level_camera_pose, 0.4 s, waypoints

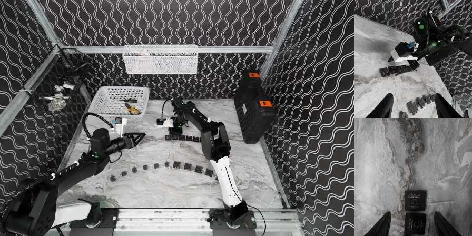R -41 826 552, -45 89 -4, -4 3 100, 59. L -176 683 447, 78 21 58, 53 -71 -46, 56. Camera 879, 0 78 63, 100 0 0
R490707388455589496496503600059 L456671362578521558553429454056

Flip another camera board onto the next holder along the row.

R488710391454589499497499600057 L456671362578521558553429454057
